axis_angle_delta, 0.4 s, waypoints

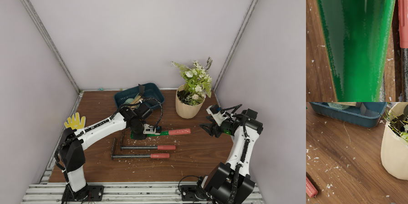R 274 -327 251, 61 61 -51, 71 -70 1, 59. L 262 -13 130, 9 -25 -96, -99 7 -11, 22. Camera -127 -70 883, 65 1 -76, 0 -100 -1

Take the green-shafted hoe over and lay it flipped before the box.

right position: -0.1 0.2 0.5; rotation: 0.76 0.13 0.63 0.7; gripper: 6.0
left position: 1.9 2.5 -3.6; rotation: 0.90 -0.30 0.31 23.6; gripper: 0.0
